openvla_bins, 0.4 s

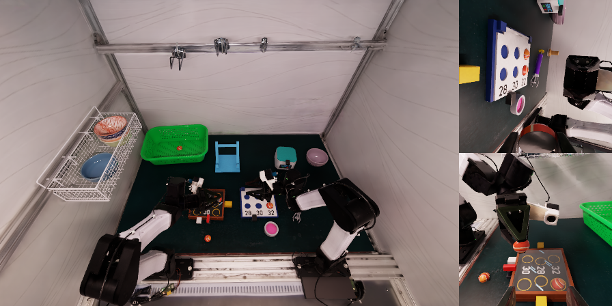R 82 151 790, -100 1 3, 1 -74 67, 44. L -54 195 792, 90 0 44, 32 -69 -65, 29. Camera 874, -1 -65 -76

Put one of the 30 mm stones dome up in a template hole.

128 128 128 128 128 128 124 147 119 133 124 167 133 68
